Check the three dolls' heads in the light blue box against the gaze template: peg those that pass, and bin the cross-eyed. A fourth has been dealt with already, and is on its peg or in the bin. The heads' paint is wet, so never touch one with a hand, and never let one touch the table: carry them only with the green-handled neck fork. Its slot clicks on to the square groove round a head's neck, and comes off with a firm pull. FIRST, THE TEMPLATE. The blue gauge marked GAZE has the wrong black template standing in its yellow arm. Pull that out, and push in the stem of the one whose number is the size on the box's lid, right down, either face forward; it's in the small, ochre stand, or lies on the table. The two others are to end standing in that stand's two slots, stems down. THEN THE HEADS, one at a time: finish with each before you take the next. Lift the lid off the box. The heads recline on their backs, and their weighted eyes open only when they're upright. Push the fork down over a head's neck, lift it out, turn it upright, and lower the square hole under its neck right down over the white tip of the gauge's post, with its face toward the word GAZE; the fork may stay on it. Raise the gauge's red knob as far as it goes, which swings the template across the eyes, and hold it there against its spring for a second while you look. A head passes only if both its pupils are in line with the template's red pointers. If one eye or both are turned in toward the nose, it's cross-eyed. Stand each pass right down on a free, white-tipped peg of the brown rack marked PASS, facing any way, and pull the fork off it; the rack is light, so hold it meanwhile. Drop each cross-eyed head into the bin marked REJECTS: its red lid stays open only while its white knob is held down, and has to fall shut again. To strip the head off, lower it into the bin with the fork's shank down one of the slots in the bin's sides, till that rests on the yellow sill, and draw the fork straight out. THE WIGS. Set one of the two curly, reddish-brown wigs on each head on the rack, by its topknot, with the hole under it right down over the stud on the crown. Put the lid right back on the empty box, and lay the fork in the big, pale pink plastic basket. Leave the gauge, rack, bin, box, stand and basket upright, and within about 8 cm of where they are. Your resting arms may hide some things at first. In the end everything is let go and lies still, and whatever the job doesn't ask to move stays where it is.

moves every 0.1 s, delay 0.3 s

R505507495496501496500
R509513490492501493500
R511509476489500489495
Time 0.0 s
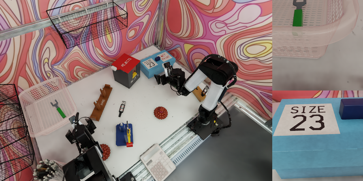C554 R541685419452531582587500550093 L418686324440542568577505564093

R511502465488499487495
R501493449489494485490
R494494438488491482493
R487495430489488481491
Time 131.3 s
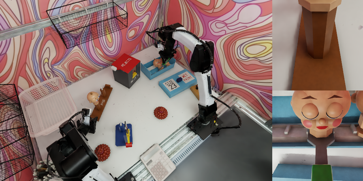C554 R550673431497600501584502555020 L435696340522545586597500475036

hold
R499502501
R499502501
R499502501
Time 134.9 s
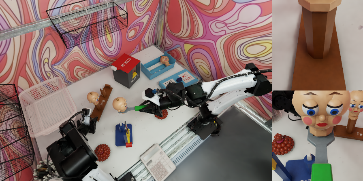C554 R502651327408538495497505600020 L435696340522545586597500475036

R487508496500500515490
R490511499500501512490
R491512500500501510490
R493508500500501508490
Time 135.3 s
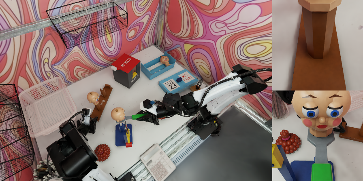C554 R499662321406534491491501600020 L435696340522545586597500475036

R494504500500501507490
R493494500500501508490
R494492500500501507490
R494492500500501506490
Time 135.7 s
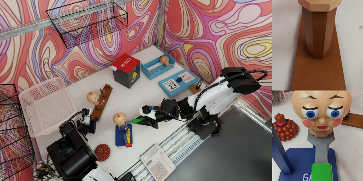C554 R500672321407536491491501600020 L435696340522545586597500475036

R495492500500501506490
R495492500500501506490
R495492500500501506490
R495492500500501506490
R495491500500501506490
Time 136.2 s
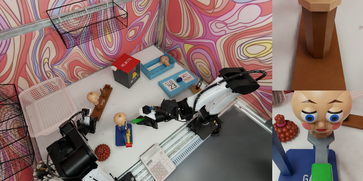C554 R499672321407535491491501600020 L435696340522545586597500475036

R496490500500501505490
R497490500500501505490
R498492500500500503490
R499495500
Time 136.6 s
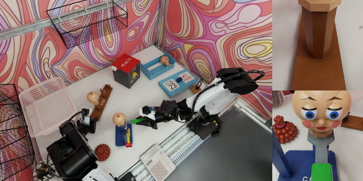C554 R499672321406533492492501600020 L435696340522545586597500475036

R499498500
hold
hold
hold
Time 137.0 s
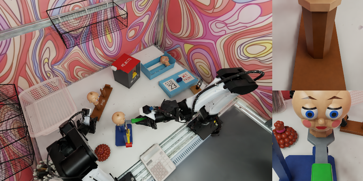C554 R498671321405531492492500600020 L435696340522545586597500475036

R500500500
R500502500
R499506499500500498490
R499510499
R500511499500500497490
R500510500500500497490
R500506500
R500505500
